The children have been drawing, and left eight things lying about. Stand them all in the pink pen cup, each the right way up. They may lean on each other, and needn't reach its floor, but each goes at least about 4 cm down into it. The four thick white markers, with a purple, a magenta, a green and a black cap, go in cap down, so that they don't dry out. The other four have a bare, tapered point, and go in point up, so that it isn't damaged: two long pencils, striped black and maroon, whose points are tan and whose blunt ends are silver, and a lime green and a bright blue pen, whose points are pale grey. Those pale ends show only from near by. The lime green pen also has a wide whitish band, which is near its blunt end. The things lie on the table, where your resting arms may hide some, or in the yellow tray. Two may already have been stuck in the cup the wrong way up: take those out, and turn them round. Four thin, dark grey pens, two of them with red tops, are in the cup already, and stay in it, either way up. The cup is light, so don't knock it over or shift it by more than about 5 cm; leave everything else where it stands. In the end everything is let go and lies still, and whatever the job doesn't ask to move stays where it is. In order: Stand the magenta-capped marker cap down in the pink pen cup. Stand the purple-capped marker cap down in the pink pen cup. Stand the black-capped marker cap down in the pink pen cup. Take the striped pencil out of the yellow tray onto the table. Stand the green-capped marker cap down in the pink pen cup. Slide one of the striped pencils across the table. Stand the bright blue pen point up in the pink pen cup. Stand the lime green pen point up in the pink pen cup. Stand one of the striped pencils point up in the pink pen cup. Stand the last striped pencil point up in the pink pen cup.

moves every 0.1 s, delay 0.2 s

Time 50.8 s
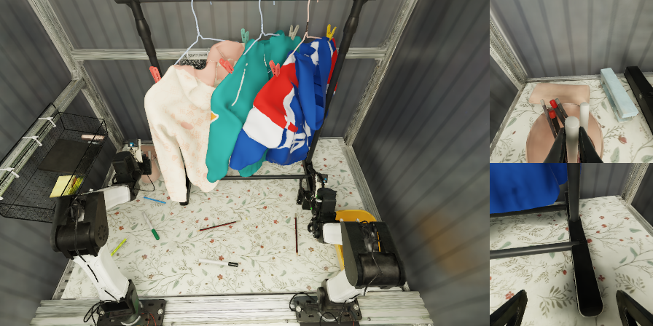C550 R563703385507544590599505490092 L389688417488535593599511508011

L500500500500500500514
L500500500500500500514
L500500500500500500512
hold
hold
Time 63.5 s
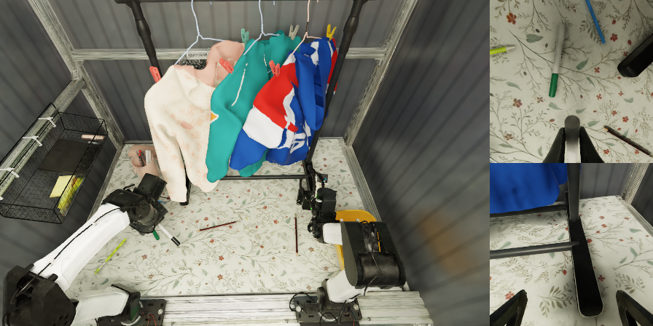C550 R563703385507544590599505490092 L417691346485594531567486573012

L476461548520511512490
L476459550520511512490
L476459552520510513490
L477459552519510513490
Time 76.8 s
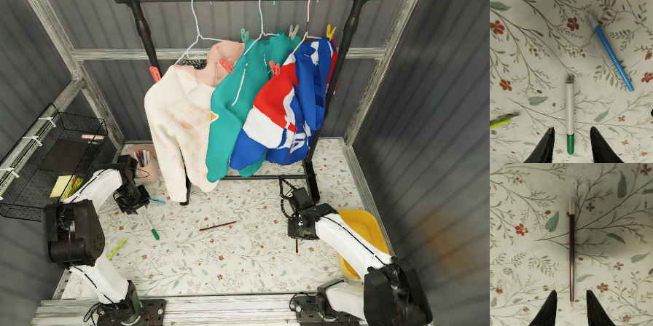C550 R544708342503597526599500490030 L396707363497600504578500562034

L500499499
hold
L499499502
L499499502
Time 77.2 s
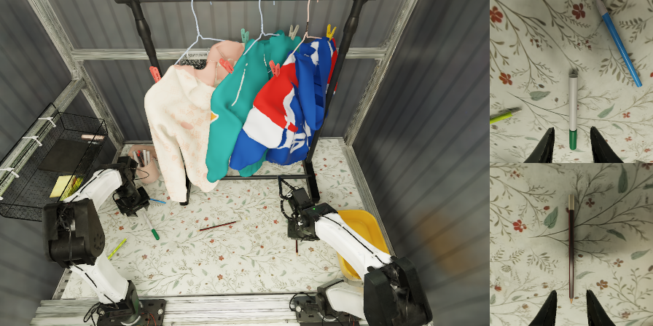C550 R544708341503597524599499490030 L396707362499600501578501562034

L499499502
L500499502
L500499502
L500499502
L500499502
L500499502
L500499502
L500499502
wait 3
R500510506 L496512505
R501519510 L493521508
R501526512 L492528509
R502526511 L492529506500499500500
R500520511 L493525503
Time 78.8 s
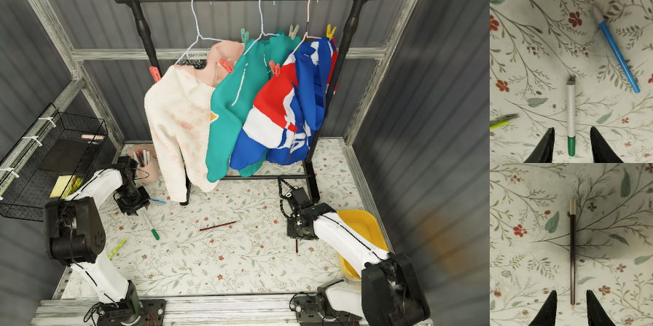C550 R544711343503597525599499489030 L395710364498600502578500562034

R499513509501499501500 L495519500
R499512505 L497517498
R500512501 L499517496
R501514499 L500518493
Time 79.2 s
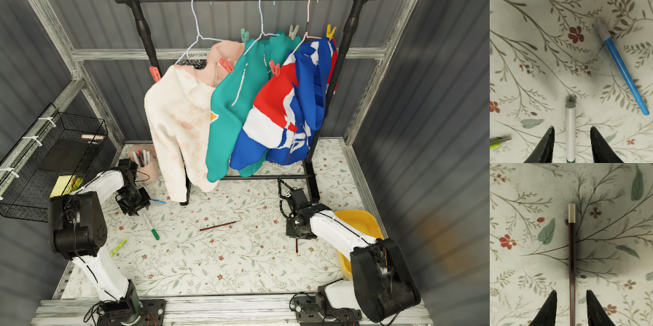C550 R544716346503597525599499489030 L393715367498600504578499562034

R501514498 L500518493
R501512498 L500515493
R501512498 L500515493
R501512498 L500516493
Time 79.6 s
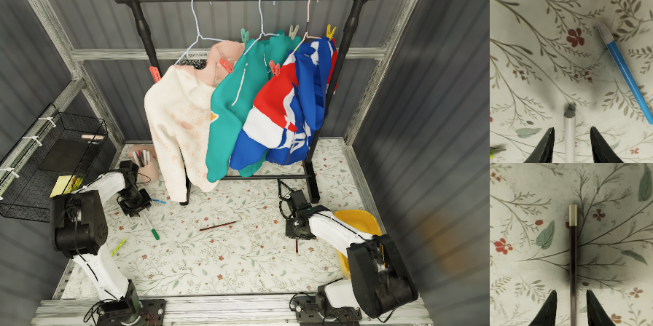C550 R544719346503597525599500489030 L393718367498600504578499562034

R501511497 L500515491497500500500
R501508497 L500512491497500500500
R501506498 L500509492497499500500
R501505497 L500508492497499500500
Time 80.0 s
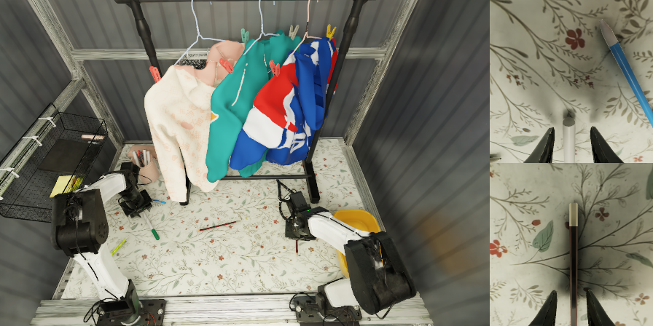C550 R544721346503597526599500489030 L393720367498600505578499562034

R501505496 L500508491497499500500
R502505496 L500508491497499500500
R502505496 L500507492497499500500
R501503497 L500504495
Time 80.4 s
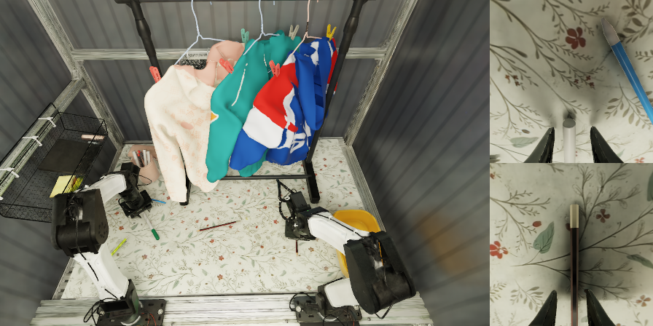C550 R544721347503597526599500489030 L393721367498600504578499562034

L499502498
hold
hold
R500501500500500500489 L499500498499500500493
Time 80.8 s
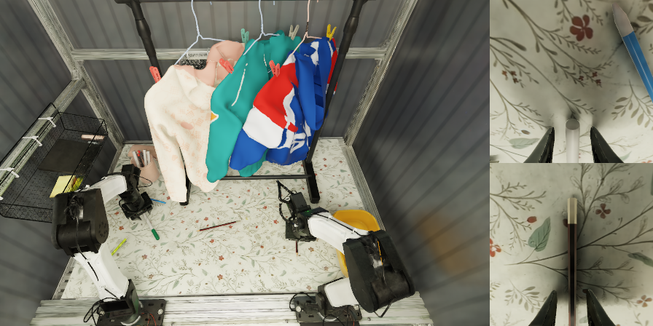C550 R545722346503597524599500489030 L393722366498600503578500562034

R500501500500500500489 L499501498499500500493
R500501500500501500475 L499501498499500500469
R500501499500501500480 L499500498499500500473
R501501499500501500492 L499500498499500500489
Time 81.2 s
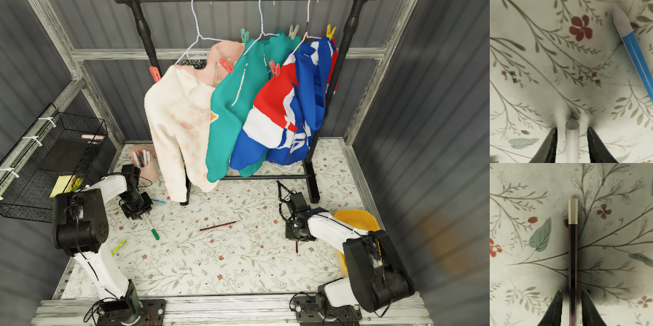C550 R544722346503597525599500490014 L393722366498600503578500562020

R501501499500501500492 L499500498499500500489
R501501499500501500492 L499500498499500500489
R501492500 L499492499
R501484500 L500484500
R495467497500495500492 L502463505504501502490
R487450497501490500492 L504444513510503504490
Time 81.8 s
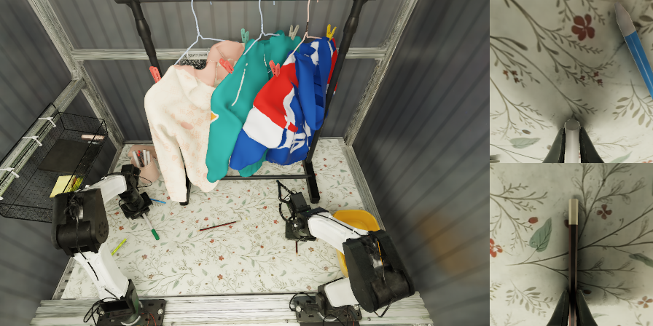C550 R544722346503597524599500490008 L393722365498600501578500563012

R476451496502483501492 L506435521518506508490
R469461491500477500492 L507432526524508511490
R468478483497473499492 L507440528526510513490
R468485483497472499492 L505448530527511513490
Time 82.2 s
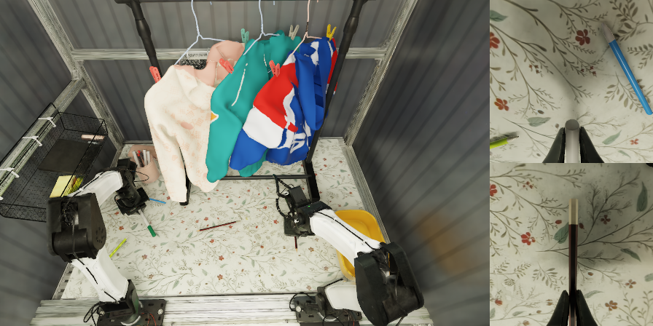C550 R540711346500596527600500499008 L392711366494600507579501562012

R466486486498472500492 L501454532528510514490
R464485489500471501492 L499455532529510514490
R462486490500471501492 L499451535530511514490
R462489490500471501492 L498447537532511514490
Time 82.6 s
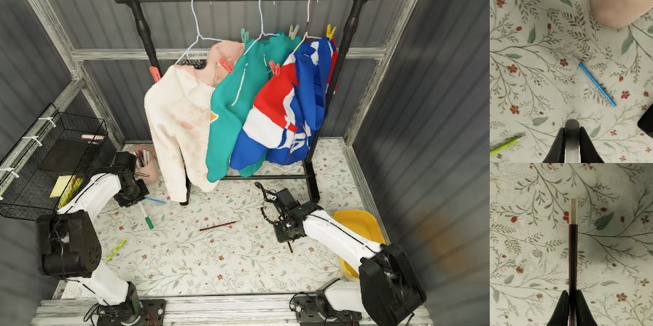C550 R530708340495597522596499527008 L393699372484595528584499555012

R462491489500471501492 L498444539533511515490
R462491489500471502492 L499443538534511515490
R461490489501471502492 L500441539534511515490
R460490489501471503492 L500437539535511515490
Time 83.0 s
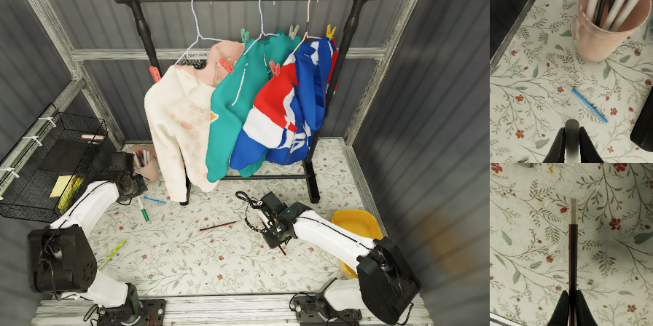C550 R519707336489598519585499553008 L391691378476584549588498547012

R459490489501471503492 L501434538536511515490
R459491489501471503492 L502431537536511516490
R458491489501471503492 L503428535537511516490
R457491488501470504492 L503424534538511516490
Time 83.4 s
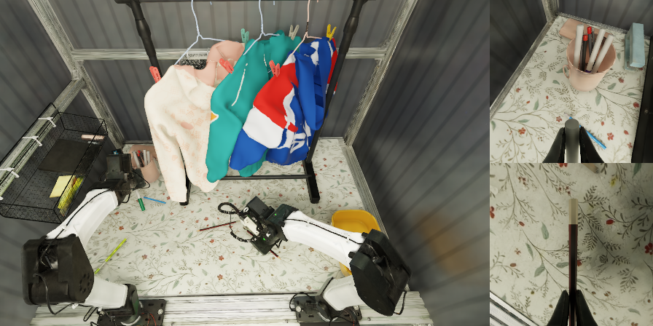C550 R509707332485598514566500575008 L389682386471567568592500539012

R457491487501470504492 L504425530536510515490
R457492487501470504492 L506426526535510514490
R457493486501470504492 L507432521530509511490
R457494485501470505492 L507440516526508508490
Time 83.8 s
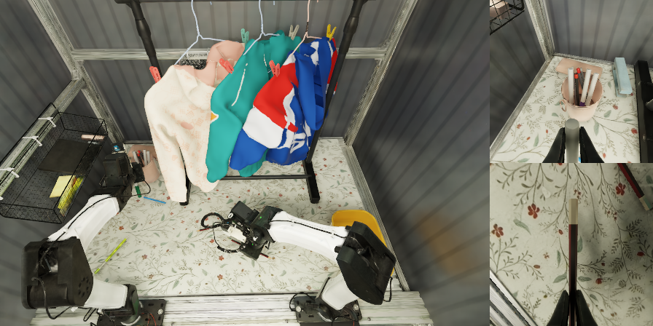C550 R498707327482598508541500591008 L389673393470546584595505531012

R457496484500470505492 L507450511521506506490
R457497484500470505492 L506459507517505504490
R457502483500470505492 L507466504513504503490
R459506483500470505492 L508469504512504502490
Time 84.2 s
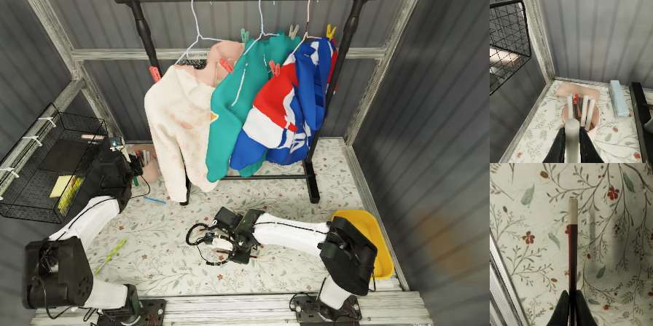C550 R487709322480598502514501599008 L388665397470531590595507529012

R469504487500477505492 L507470503511504501490
R476507492500484505492 L508470503511504501490
R481508495500489505492 L507473502510504501490
R482510496500491504492 L506476501509503501490
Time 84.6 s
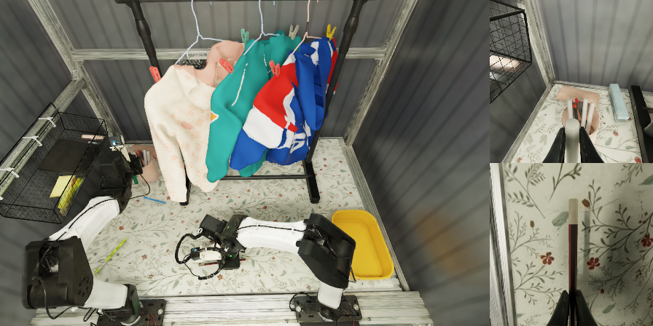C550 R478713318480598496488501599008 L388663398470529591596508529012

R485512495500492503492 L504482501506502501490
R488509494499493503492 L503491501503501500490
R491507495499495503492
R494507495499497503492
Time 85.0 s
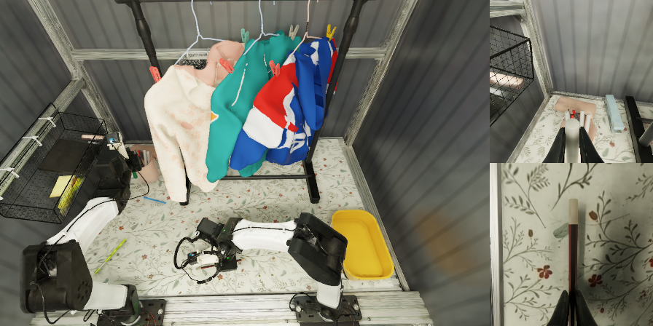C550 R474717318479598496481500598008 L389657398472521594596506527012

R496509495498498502492
R496509495498498501492
R495509496498498501492
R496507496
